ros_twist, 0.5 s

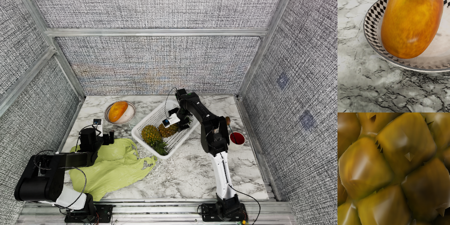R 449 -97 64, 3 33 -94, 84 50 20, 93. L 392 310 77, 88 1 -48, -1 -100 -4, 93. Camera -125 -58 868, 64 0 -77, -1 -100 0

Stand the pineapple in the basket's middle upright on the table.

right_twist: {linear: {x: 0.000, y: 0.000, z: 0.000}, angular: {x: -0.01, y: 0.00, z: 0.00}}
right_gripper: {position: 0.093}
left_twist: {linear: {x: 0.000, y: 0.000, z: 0.000}, angular: {x: 0.00, y: 0.00, z: 0.00}}
left_gripper: {position: 0.093}
